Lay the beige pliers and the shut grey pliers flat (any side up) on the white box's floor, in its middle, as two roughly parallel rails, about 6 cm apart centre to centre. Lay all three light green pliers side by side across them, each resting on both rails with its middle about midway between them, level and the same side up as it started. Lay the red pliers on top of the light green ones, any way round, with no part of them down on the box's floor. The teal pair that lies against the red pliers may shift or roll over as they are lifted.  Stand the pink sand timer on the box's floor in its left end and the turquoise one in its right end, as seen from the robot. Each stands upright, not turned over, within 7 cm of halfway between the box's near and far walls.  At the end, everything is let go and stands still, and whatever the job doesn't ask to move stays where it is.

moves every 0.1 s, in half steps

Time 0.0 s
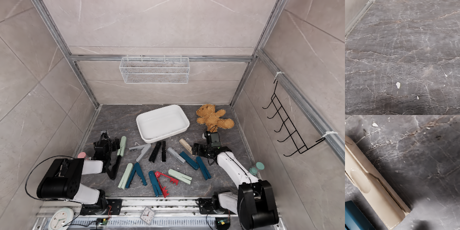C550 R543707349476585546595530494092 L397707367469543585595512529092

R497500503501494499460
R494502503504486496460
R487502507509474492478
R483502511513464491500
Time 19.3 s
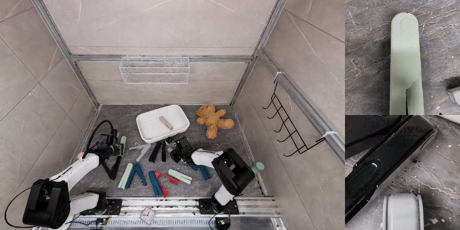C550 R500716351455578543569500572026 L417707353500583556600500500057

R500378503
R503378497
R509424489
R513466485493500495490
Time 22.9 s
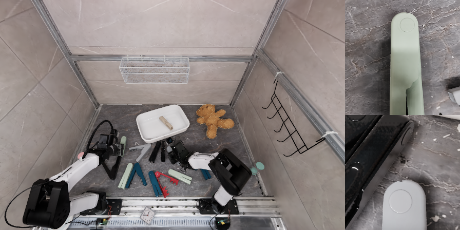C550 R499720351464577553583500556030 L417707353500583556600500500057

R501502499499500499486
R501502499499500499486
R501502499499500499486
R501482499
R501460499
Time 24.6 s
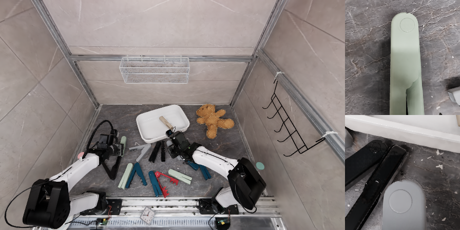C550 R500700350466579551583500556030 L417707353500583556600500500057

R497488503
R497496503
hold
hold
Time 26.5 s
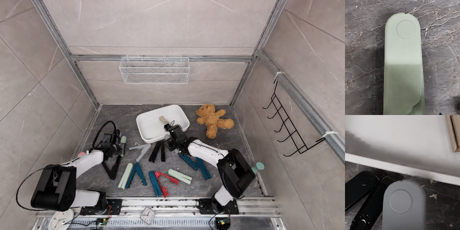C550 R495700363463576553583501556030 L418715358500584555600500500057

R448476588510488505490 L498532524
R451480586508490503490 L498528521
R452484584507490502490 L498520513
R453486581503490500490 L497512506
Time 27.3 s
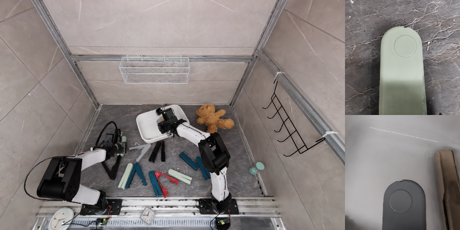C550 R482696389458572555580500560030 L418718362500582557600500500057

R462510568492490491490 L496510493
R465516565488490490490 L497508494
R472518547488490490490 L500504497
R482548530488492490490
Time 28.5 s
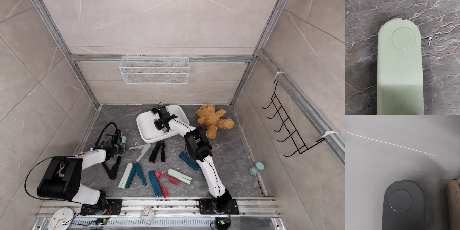C550 R473715405460578548577500564030 L417720361500582557600500499029

R496542501
R496526501 L499480499
R496516501 L499458499
R497518500 L499430499
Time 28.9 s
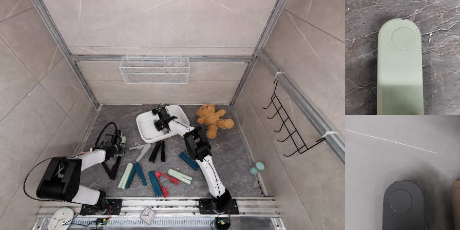C550 R473717405459577549577500564030 L417719360500583555600500499029

R499520499 L501402504
R499520499 L501408510
R499516499 L501410504
R499508499 L500416494
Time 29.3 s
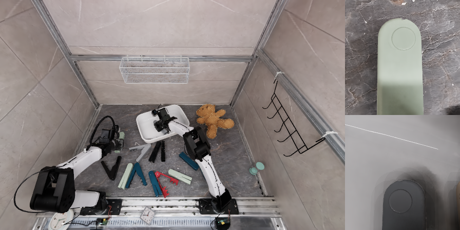C550 R473719405460578548576500565030 L417707361501582557600500499029

L500424494
R499502499500498500514 L501438499
R499502499500498500511 L502462496
R499502499500500500509 L502478496
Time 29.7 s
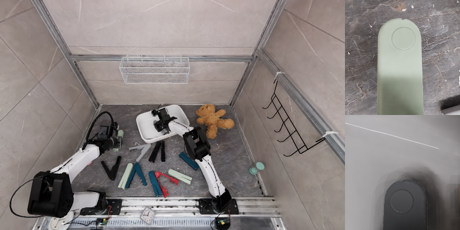C550 R473720405459578548576500565041 L417701360500583555600500499029

R500500500 L501478501
R500476500 L503474506
R500452500 L502472509
R503424497 L502472509507500499490
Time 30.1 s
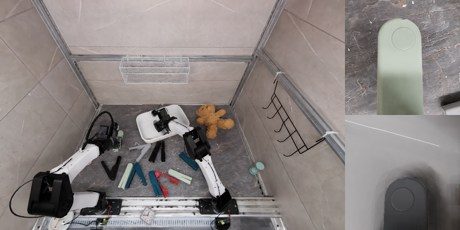C550 R473719405460579547576500565041 L417700360500584555600500499029

R504394496 L502476509
R504400496 L501488504
R521394478501502501500
R536386462
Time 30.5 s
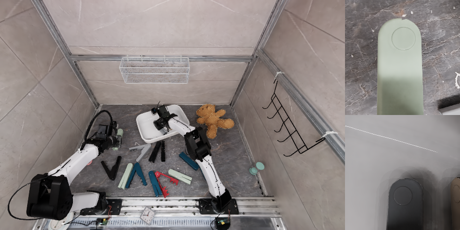C550 R474713403461580545576500565041 L417697361501582557600500499029

R542388457
R553400449501504501500
R558416444499506501500
R562436438496506498500
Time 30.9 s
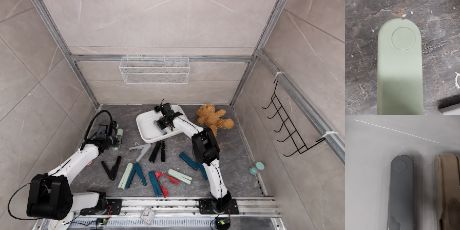C550 R480703398461580546577500564041 L417697361501582557600500499029

R565444432496506498500
R564444431497506500500
R564446431497508500500
R565446432499508501488
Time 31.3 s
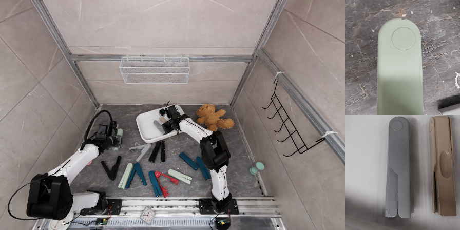C550 R491699386464583543578501563039 L417697361501582557600500499029

R565450432499508501488
R568456432497510500493
R567460431497510500500
R567462428494510500500
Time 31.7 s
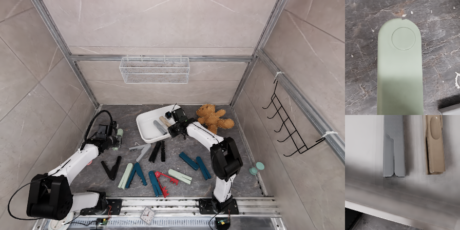C550 R501695376467584542580502560030 L417697361501582557600500499029

R567466428494510500500
R568466427494510500500
R570470425494510500500
R568472424493508498500
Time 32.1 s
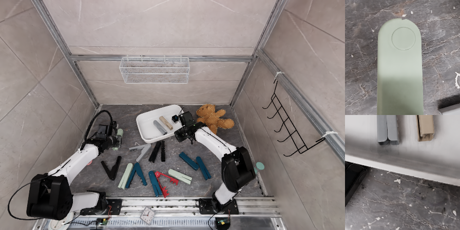C550 R511692366469586541582502557030 L417697361501582557600500499029

R568474424493508498500
R567476422493508498500
R567480419492506497500
R567480417492506497500
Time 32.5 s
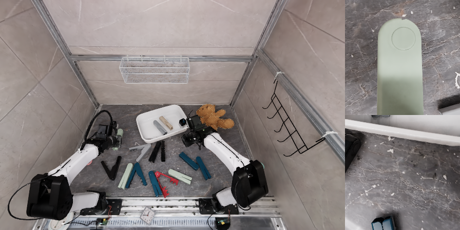C550 R521689357472587540585503553030 L417697361501582557600500499029

R567482417493506495500
R566484415492504494500
R563490421490504495500
R556498427490504495500
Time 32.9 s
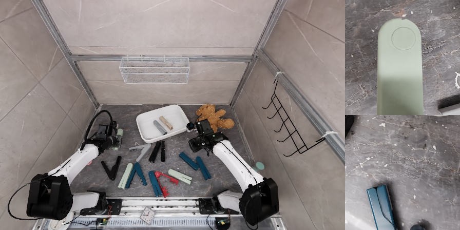C550 R531687348475588540587503549030 L417697361501582557600500499029

R548506434490502495500
R538506441492500497500
R526512457494500497500
R514516471
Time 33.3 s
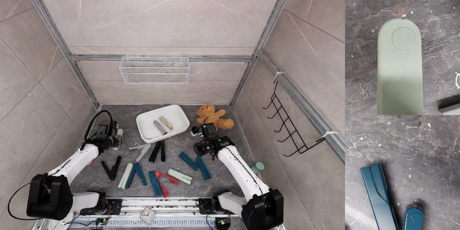C550 R536688342477590537588503548030 L417697361501582557600500499029

R508520479
R506518486
R503514492
R503512494
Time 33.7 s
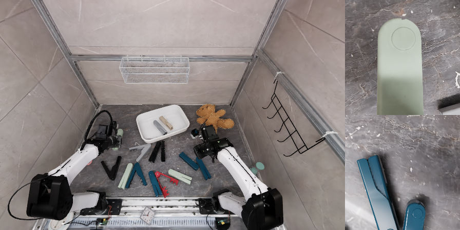C550 R537692340478591535588503548030 L417698361501582557600500499029

R502510496
R502506496
R502500496
R502498496
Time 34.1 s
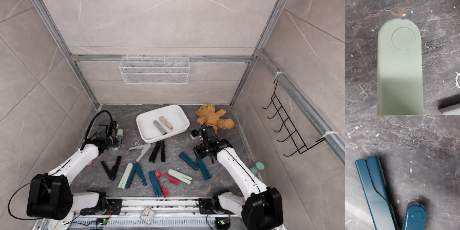C550 R537694341477591535588503548030 L417698361501582557600500499029

R503496494
R503498492
R503498492
R503496492
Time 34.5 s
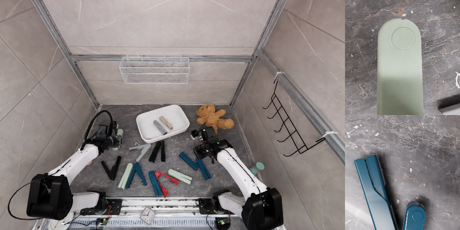C550 R537694340477591536588503548030 L417698361501582557600500499029

R502494496
R502496496
hold
R500502497
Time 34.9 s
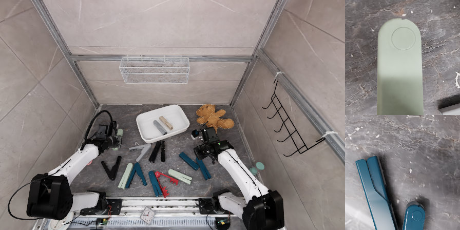C550 R537693340477590537587503548030 L417698361501582557600500499029

hold
L518492511497506500490
L536486524496512501490
L558478539496520501490
L571470551497526500490
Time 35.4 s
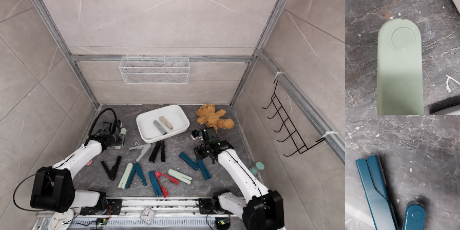C550 R537693340477590536587503548030 L423698365504584554600500493029

L569470548499526501490
L572480546496528501490
L575488543494528503490
L573490541496528501490
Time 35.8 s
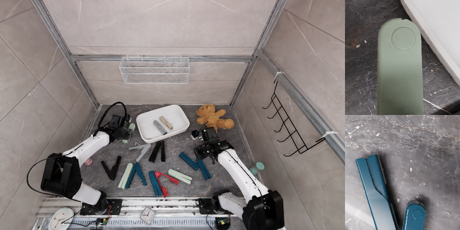C550 R537693340477590536587503548030 L433696372510585553598500481029

L573494541496530501490
L575494543497530500490
L573494544497530500490
L576496544497532500490
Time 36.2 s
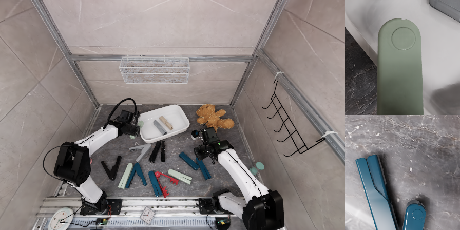C550 R537693340477590536587503548030 L445698380518585549594500466029

L577496543497532500490
L576496542499532499490
L578496540499532499490
L579498539499534499490
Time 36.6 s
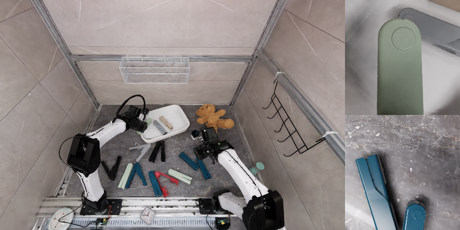C550 R537693340477590536587503548030 L457699388525585546588500453029

L576498539499532499490
L579500539500534497490
L579502536500534497490
L578500535500532497490
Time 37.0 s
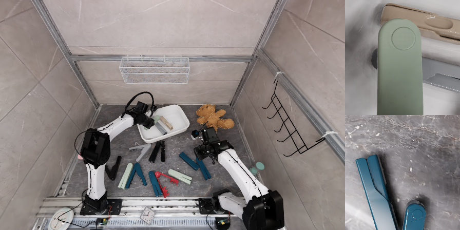C550 R537693340477590536587503548030 L468700397533584543580500440029

L578506535500532497490
L579510533500534497490
L572512529500532497490
L556526517499526499490
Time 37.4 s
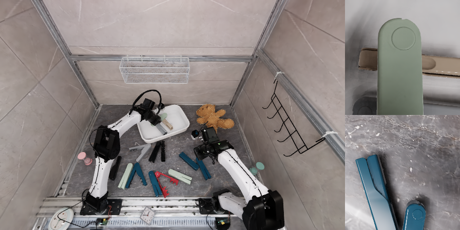C550 R537693340477590536587503548030 L478702404539583541572500431029

L542538505497520500490
L526546498497514500490
L520548498499510499490
L517528501500506497490
